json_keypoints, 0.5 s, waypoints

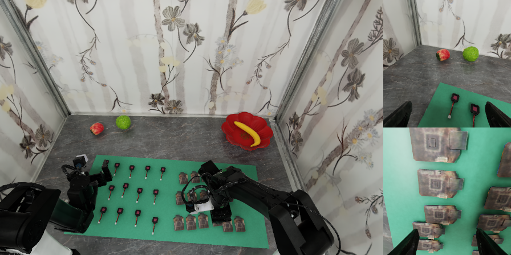R 220 -156 53, -1 -1 -100, 99 16 -2, 70. L 358 336 112, 95 25 -20, 27 -96 8, 95. Camera -99 -41 874, 67 -1 -74, 3 -100 4
{"right": {"points": [221.2, -154.4, 173.1, 175.4, -163.5, 53.8, 263.7, -148.9, 52.4]}, "left": {"points": [244.9, 305.7, 136.0, 374.2, 281.2, 116.1, 342.6, 391.3, 107.3]}}

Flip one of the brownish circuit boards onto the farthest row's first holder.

{"right": {"points": [213.1, -157.7, 134.9, 168.3, -165.1, 15.3, 256.3, -152.7, 14.6]}, "left": {"points": [244.9, 305.7, 136.1, 374.2, 281.2, 116.2, 342.6, 391.3, 107.4]}}
